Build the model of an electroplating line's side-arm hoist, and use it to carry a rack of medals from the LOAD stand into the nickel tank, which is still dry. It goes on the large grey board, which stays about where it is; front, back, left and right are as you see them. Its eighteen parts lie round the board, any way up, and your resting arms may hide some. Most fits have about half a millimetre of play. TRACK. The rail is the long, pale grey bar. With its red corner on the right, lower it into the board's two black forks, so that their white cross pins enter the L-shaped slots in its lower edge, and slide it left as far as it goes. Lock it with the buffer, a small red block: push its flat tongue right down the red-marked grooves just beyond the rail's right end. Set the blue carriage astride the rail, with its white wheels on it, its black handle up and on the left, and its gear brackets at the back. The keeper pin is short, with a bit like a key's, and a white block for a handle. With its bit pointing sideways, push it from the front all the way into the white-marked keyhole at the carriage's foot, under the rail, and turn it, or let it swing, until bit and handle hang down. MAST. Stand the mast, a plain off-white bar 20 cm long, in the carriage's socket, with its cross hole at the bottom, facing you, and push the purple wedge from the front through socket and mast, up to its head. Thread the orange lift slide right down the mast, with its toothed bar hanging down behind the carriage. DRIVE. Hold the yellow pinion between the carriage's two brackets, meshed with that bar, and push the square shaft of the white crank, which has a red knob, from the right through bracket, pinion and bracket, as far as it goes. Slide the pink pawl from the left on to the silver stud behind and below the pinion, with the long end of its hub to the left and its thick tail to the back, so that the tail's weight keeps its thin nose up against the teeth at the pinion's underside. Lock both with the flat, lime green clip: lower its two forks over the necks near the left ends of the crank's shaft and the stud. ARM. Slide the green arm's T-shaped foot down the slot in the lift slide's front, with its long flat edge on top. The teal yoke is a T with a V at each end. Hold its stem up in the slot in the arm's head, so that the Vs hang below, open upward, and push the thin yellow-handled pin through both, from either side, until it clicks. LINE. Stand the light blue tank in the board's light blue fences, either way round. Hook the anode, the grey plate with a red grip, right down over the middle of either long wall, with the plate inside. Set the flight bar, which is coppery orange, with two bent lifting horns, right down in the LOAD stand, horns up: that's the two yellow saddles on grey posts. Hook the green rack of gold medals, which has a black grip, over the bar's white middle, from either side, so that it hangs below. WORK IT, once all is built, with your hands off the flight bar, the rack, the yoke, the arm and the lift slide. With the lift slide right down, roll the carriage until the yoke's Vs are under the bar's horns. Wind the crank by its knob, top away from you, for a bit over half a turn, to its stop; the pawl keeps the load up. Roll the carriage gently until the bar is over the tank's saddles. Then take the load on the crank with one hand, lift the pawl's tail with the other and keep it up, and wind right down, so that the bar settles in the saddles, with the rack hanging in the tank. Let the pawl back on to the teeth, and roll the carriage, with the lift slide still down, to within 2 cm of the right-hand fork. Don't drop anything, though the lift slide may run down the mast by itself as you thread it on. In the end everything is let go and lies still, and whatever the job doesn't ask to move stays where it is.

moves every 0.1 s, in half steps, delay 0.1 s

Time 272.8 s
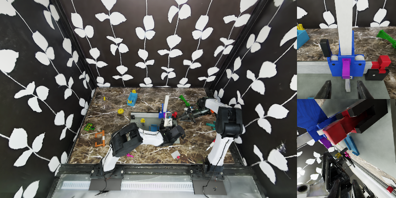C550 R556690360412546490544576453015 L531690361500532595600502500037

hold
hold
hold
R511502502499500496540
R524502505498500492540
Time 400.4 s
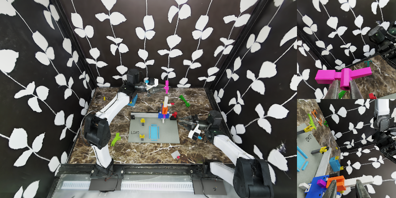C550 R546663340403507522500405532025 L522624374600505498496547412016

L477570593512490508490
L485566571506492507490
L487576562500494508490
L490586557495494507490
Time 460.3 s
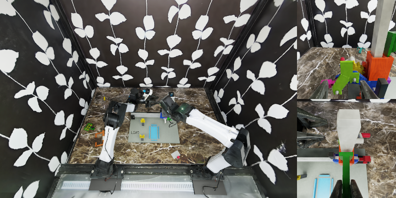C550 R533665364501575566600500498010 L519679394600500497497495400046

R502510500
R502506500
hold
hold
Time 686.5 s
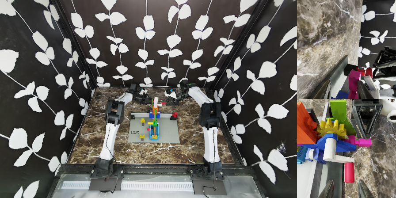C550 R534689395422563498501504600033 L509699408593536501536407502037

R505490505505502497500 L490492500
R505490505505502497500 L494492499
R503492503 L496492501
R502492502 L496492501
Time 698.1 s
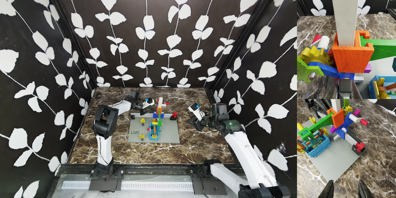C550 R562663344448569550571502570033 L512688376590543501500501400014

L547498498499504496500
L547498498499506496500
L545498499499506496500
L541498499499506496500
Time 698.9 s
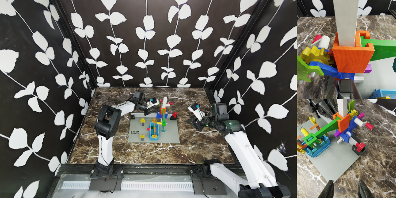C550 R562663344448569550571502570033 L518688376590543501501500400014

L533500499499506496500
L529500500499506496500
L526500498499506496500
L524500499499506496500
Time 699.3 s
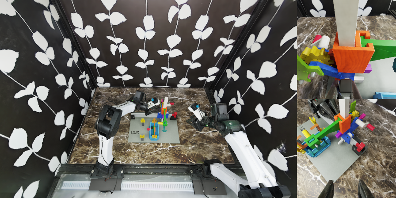C550 R562663344448569550571502570033 L520688376590543501501500400014

L524500499499506496500
L524500499499506496500
L520498500501506496500
L510498500
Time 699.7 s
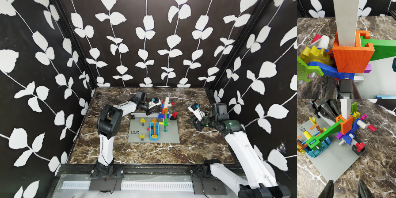C550 R562663344448569550571502570033 L522688376590543500500500400014

hold
hold
hold
hold
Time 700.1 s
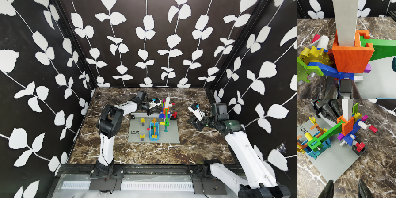C550 R562663344448569550571502570033 L523688376591542499499500400014

hold
hold
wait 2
L500498500502500500516
L500498500500500500516
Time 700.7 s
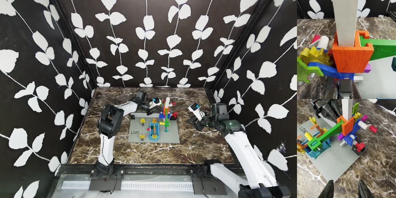C550 R562663344448569550571502570033 L523688376591541498498500400017

L497502505502498502509
L495508513504492507500
L493512514504492507500
L493512514504492507500
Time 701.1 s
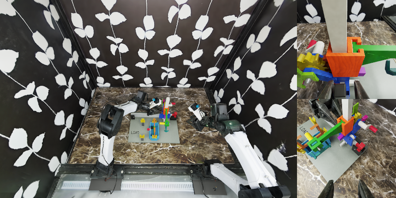C550 R562663344448569550571502570034 L524687374592538494495498400029

L485508514504492507500
L476502511504492507500
L469494507503494505500
L462490504
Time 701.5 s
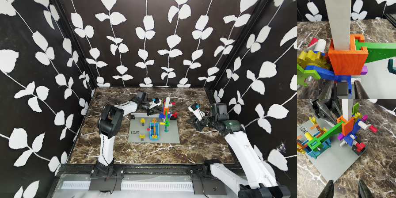C550 R562663344448569550571502570034 L523688375592540496496499400029

L464486504
L467482499
L472482494
L474482493
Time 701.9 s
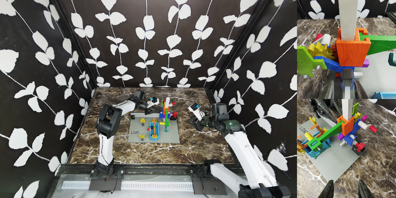C550 R562663344448569550571502570034 L519687377591541498498500400029

L472482494
L474480493
L474478491
L477476491
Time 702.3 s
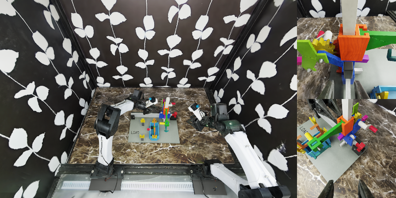C550 R562663344448569550571502570034 L516687377591542499499500400029

L484478491
L490480490
L494480491
L494480491
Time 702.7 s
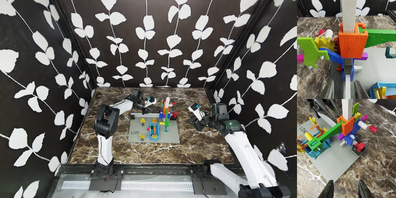C550 R562663344448569550571502570034 L514686377590543499499500400029

L494480491
L494482493
L495490495
L497500497
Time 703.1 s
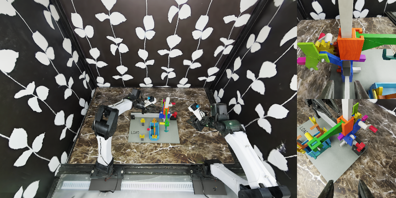C550 R562663344448569550571502570034 L514683376591541499498501400029

L499508496
L500508498
L500508498
L500508498
L500508498
L500506500
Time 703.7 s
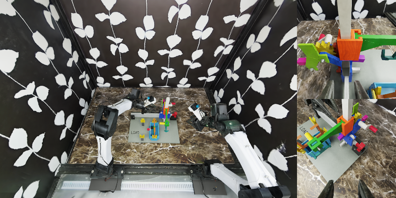C550 R562663344448569550571502570034 L514683376591541499498501400029

hold
hold
hold
hold
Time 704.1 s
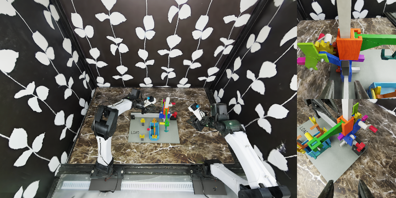C550 R562663344448569550571502570034 L513683376591541499498501400029

hold
hold
hold
hold
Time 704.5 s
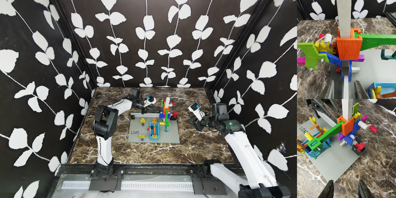C550 R562663344448569550571502570034 L513683376591541499498501400029

hold
hold
hold
hold
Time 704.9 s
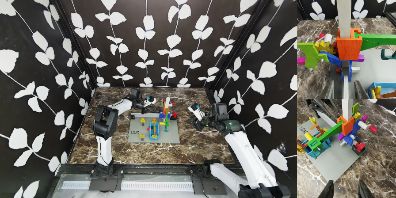C550 R562663344448569550571502570034 L513683376591541499498501400029

done
